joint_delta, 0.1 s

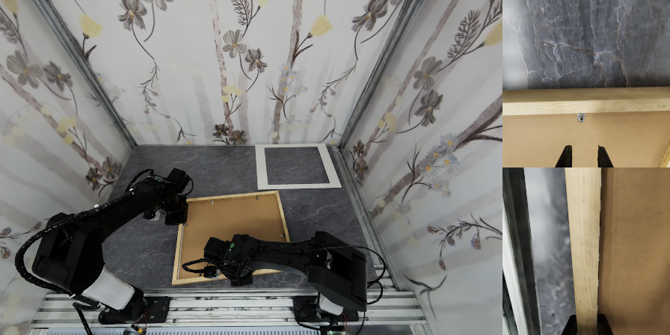R joints 69 99 60 -51 0 -27, 100 -33 26, 0 -1 -100, 99 10 0, 13. L joints -19 95 64 -55 2 -116, 289 200 63, 7 -5 -100, 99 10 6, 18. Camera -60 -60 803, 64 -1 -77, -1 -100 1

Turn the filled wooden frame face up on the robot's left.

R500500500500500500487 L555442504484543570509
